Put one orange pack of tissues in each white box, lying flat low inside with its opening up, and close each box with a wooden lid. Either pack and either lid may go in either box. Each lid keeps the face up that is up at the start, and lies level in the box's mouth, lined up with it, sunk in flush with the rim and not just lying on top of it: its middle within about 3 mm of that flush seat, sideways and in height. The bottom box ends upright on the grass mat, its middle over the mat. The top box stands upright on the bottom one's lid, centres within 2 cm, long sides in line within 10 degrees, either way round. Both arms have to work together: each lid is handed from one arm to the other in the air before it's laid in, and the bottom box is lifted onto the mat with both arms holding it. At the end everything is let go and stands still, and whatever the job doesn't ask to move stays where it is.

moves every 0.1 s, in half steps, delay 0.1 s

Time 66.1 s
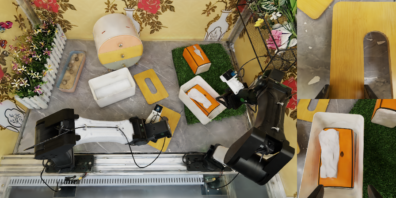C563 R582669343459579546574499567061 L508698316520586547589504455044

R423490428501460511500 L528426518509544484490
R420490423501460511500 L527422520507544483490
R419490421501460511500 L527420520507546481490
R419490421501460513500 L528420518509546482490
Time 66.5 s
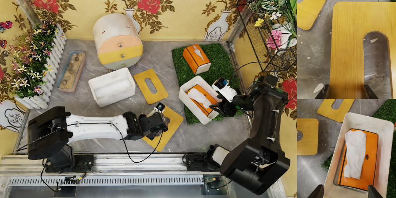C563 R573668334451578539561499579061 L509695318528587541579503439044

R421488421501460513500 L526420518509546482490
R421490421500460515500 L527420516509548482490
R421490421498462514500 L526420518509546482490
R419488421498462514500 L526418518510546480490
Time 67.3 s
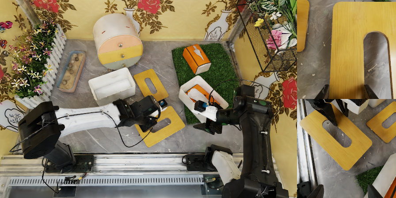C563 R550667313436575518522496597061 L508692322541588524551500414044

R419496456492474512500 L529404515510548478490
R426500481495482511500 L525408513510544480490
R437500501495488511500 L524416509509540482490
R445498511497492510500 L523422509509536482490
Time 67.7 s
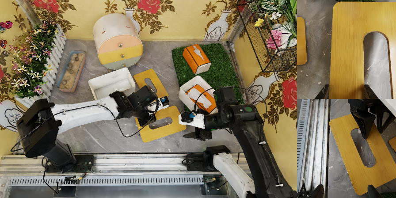C563 R537668304432573502500497600061 L509687324547587515534498406044

R454498516498496508500 L521430506509532484490
R461498514498496508500 L519436505509526484490
R471498513498498506500 L519442505508520486490
R478498512499498504500 L521442508508518486490
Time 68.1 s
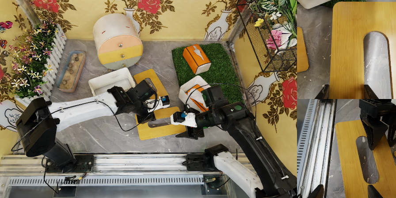C563 R531669305430571497494498600061 L509684324549586510523498403044

R479498509 L520442510506516485490
R479498507499496504500 L521442512506514485490
R479500509 L520442512506514485490
R481502509499496502500 L520442510506514485490
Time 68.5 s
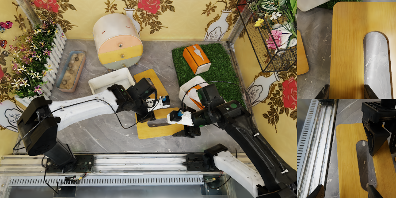C563 R527669306430571495491499600061 L510683325550587507518498402044

R485500508 L518444509506512485490
R492498506 L519444507509510484490
R496496505 L519446507509508484490
R497496503 L519446507509506484490
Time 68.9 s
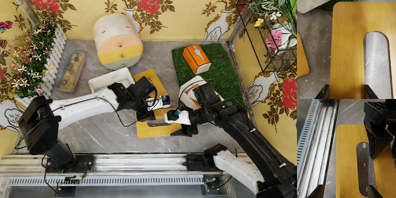C563 R526670306430571492489500599061 L510683325550587505515497401044

R497496503 L519446507507506483490
R498496501 L518448509506504485490
R499496502 L514454508506504487490
R499496502 L508468502505502491490
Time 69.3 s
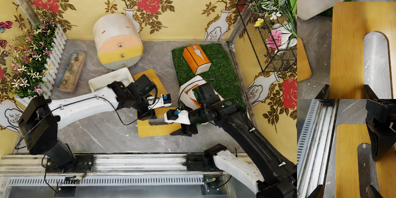C563 R525670307430571492489500599061 L512680326553585505512498401044

L501480498504500495490
L498492499
hold
L500506500
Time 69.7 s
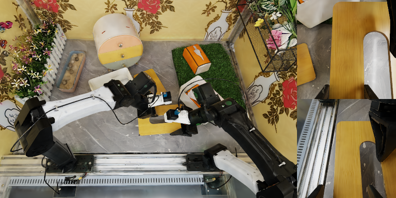C563 R525670307430571492490500599061 L512676326556582506512500401044

R499496502 L500508500
L500508500
L500508500
R498496499 L500508500
L500508500
L500508500
L498508499
R499504502 L498508499
R499510502 L498508501
R499520502500498500500 L498504501
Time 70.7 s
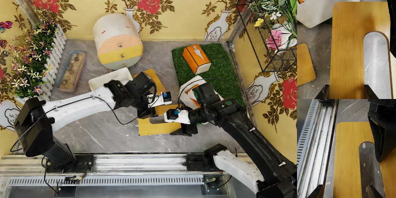C563 R525670307430571493490500599061 L512676326557582506512500401044

R499528502 L499504502
R500532500
R501534498
R501532498
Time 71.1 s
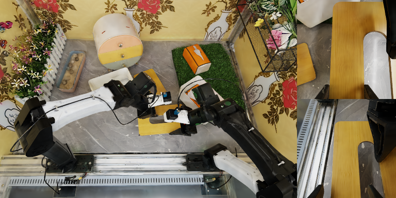C563 R525671308429570493490499599061 L512676326556582507512500401044

R501534496
R501532496
R501528496
R503524497
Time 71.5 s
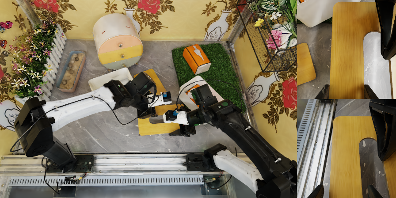C563 R525675308430571493490500599061 L512676326556582507512500401044

R504520495
R502518494
R502516494
R502516492
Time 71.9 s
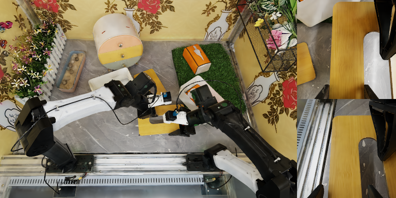C563 R525675308429570493490499599061 L512676326556583507512500401044

R504516493
R502512492
R501506496
hold
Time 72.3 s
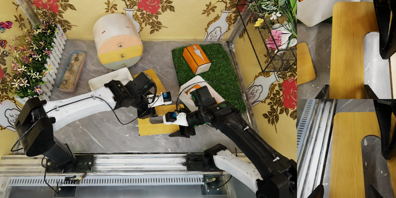C563 R525677307430571492489500599061 L512676326556583507512500401044

hold
hold
hold
R498500499500498500468
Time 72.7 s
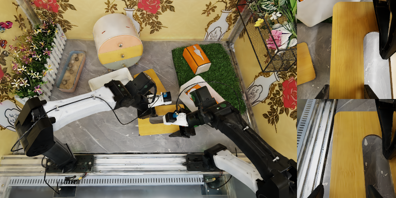C563 R525677307430571492489500599061 L512676326556583507512500401044

R498500499500498500468
R501500498500500500482
R501500498498502499485
R501500498496502499485
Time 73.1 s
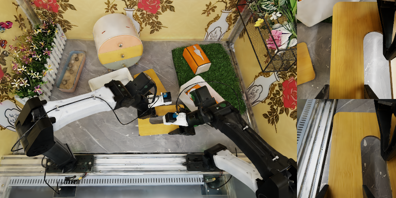C563 R525678308430571492487498599046 L512677326556583506512500401044

R501500498498502499485
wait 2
L500498500500500500521
L500498500500500500521
L500498500500500500516
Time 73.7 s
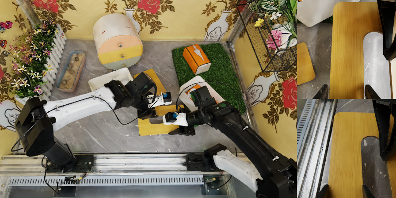C563 R525678307430571492488500599045 L512676326556583506512500401056

hold
hold
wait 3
L494482498
L492468498
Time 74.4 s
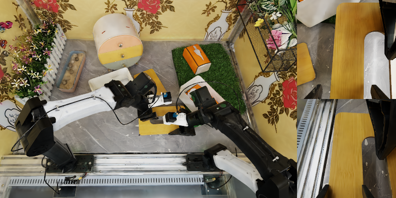C563 R525678307430571492489501599045 L512676326556583506512500401064

L476444491500496500500
L459426482500492500500
L455434481500490500500
R508496509500502500490 L441450473500480500500
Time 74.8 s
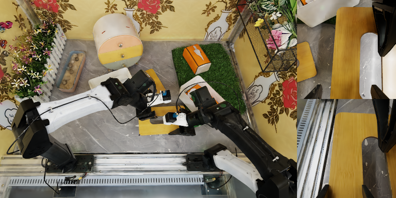C563 R525678307430571492489500599045 L510670325556583507513499401064

R515494515500506500490 L427480465499468502500
R515492515498506499490 L429502465497470503500
R521486521498514499490 L431528464496464505500
R525480528498522499490 L440544468497460503500
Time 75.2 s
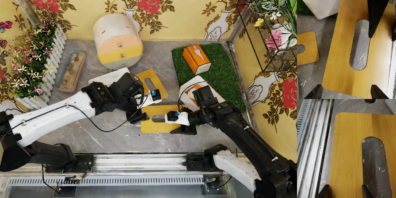C563 R527678309430571494492500600045 L501665320556582515526500403064

R527478529498524501490 L448552473497462503500
R529476529498528501490 L454554481500460500500
R532478532498534501490 L463554491505456495500
R529478529498532501490 L467556493505460495500
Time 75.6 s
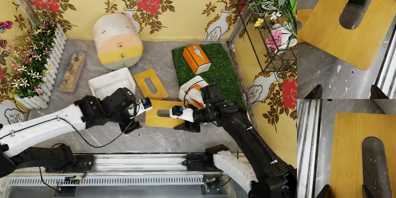C563 R532676314430571504505500600045 L492674314550584521541498409064

R535478531496538501490 L468560495505458495500
R542478535494544498490 L473560499506454493500
R535482529494536498490 L480542503506464493500
R542482527496538499490 L486528506506470493500
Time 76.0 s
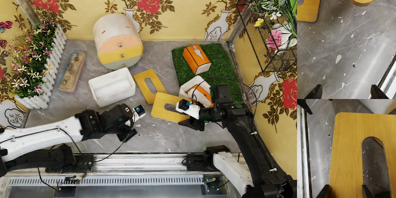C563 R538674318431571516524501597045 L487686310544585529556499417064

R549484526494544498490 L492512512507476491500
R564486524494552498490 L493508509506482493500
R567488519494554498490 L493504504505490495500
R571492514492554500490 L495500505505494497500
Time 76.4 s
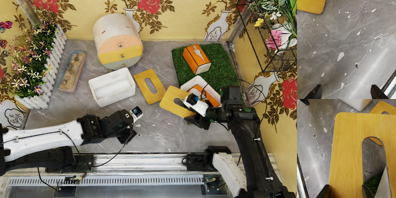C563 R546673322437571531545501589045 L486689311542584534565498424064

R571496508492554500490 L495498505505496497500
R569500505492552500490 L493502502
R562504503492548500490 L493502502
R544508500491534502490 L494502500
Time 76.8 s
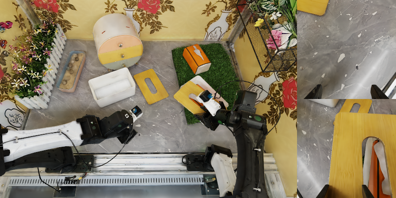C563 R557671324449571548568500573045 L486689311543583536566498425064

R532516503491524502490
R526524505491516502490
R523526509491514502490
R523522513494512500490
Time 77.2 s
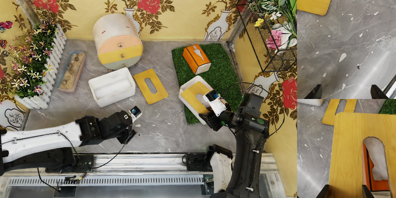C563 R562672325454572553576501565045 L485689311543583537567499425064

R518514511498510499490
R515514513501508498490
R513516512
R515516515
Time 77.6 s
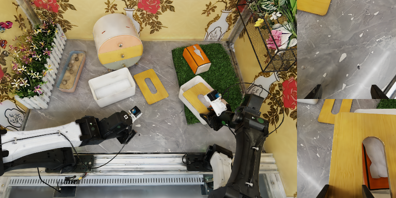C563 R564675325456573553579503562045 L485689311543583537567499425064

R516516515
R513514514
R509510511
R508506509
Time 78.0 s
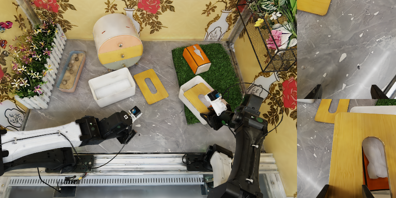C563 R565677327456573553579503561045 L485689311543583537567499425064

R509506507
R507506506
R505506504
R503502503
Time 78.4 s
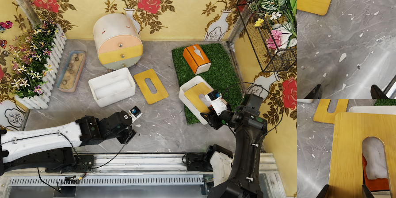C563 R566677327457573554580503561045 L485689311543583537567499425064

hold
hold
hold
hold
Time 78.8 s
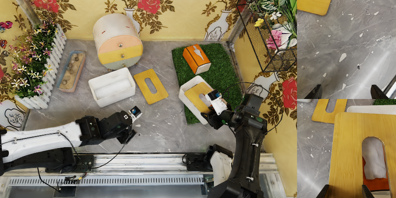C563 R566677328457573554580502560044 L485689311543583537567499425064

hold
R500502506500498500490
R501504513501496498490
R500506523501494496490
